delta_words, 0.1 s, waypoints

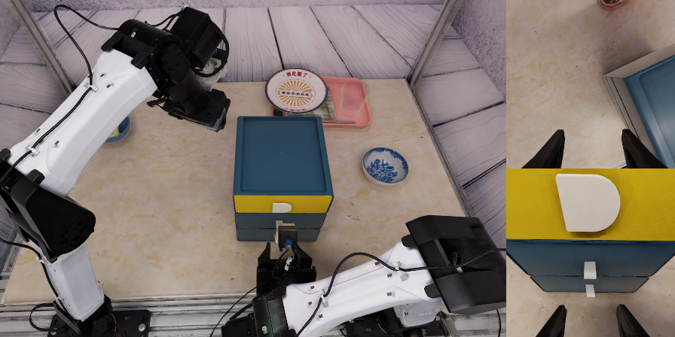R 58 624 237, 1 43 90, 100 0 -1, 45. L -92 489 464, 18 92 36, 91 -2 -41, 54. Camera 747, 0 82 57, 100 0 0

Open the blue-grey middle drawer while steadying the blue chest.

R right 0 tipaway 0 close 1 L right 31 up 7 near 18 tipleft 1 close 1
